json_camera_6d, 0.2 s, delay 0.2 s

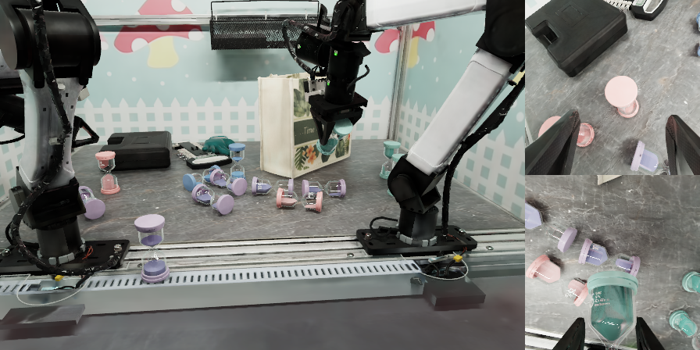R 148 -82 784, -2 79 62, 91 -24 34, 38. L -389 -90 797, 40 17 90, 83 35 -43, 63. Camera 346, 0 -94 -34
{"right": {"position": [0.148, -0.082, 0.784], "rotation": [-0.412, -0.568, 0.712, 0.911, -0.237, 0.338], "gripper": 0.038}, "left": {"position": [-0.389, -0.090, 0.797], "rotation": [0.391, -0.920, -0.003, 0.830, 0.354, -0.432], "gripper": 0.063}}

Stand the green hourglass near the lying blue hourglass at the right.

{"right": {"position": [0.206, -0.100, 0.781], "rotation": [-0.417, -0.451, 0.789, 0.908, -0.238, 0.344], "gripper": 0.000}, "left": {"position": [-0.335, -0.082, 0.803], "rotation": [0.483, -0.876, 0.001, 0.720, 0.396, -0.570], "gripper": 0.058}}
